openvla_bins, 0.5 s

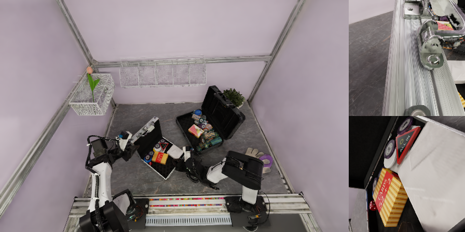R -3 275 870, -73 -14 67, 59 36 72, 0. L -217 160 790, 62 -24 75, 75 45 -48, 36. Camera 890, -3 -63 -78

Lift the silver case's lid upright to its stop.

128 128 128 128 128 129 0 129 128 128 128 130 128 86
